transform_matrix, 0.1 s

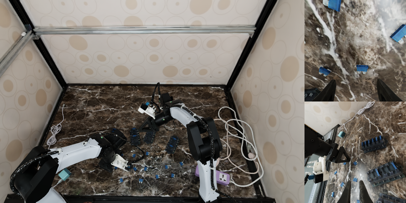R 350 -24 135, -22 87 -43, 82 -8 -57, 14. L 218 121 30, 5 -2 -100, -89 45 -6, 64. Camera -100 -74 929, 62 -1 -79, -2 -100 -1
right matrix: 0.534 0.817 -0.218 0.350 0.479 -0.079 0.874 -0.024 0.697 -0.571 -0.433 0.135; gripper: 0.014
left matrix: -0.446 -0.893 0.054 0.218 -0.895 0.446 -0.016 0.121 -0.010 -0.055 -0.998 0.030; gripper: 0.064

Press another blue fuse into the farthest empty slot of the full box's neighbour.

right matrix: 0.534 0.817 -0.218 0.349 0.479 -0.079 0.874 -0.024 0.697 -0.571 -0.433 0.135; gripper: 0.016
left matrix: -0.469 -0.882 0.045 0.214 -0.883 0.468 -0.025 0.115 0.002 -0.051 -0.999 0.028; gripper: 0.065
